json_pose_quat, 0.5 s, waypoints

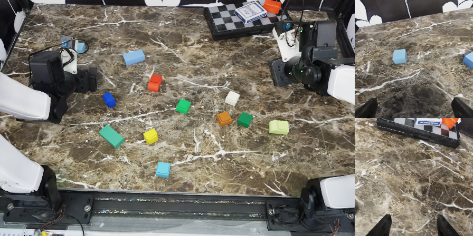R 364 -265 118, 71 4 -70, 28 -93 23, 56. L 382 303 70, 89 2 -45, -5 -99 -16, 93. Camera -152 -1 689, 52 2 -86, 3 -100 0
{"right": {"position": [0.364, -0.265, 0.118], "rotation": [0.050, 0.905, 0.176, 0.384], "gripper": 0.056}, "left": {"position": [0.382, 0.303, 0.070], "rotation": [0.053, -0.849, 0.064, -0.521], "gripper": 0.093}}

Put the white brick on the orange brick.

{"right": {"position": [0.322, -0.161, 0.078], "rotation": [0.005, 0.863, 0.505, 0.014], "gripper": 0.055}}
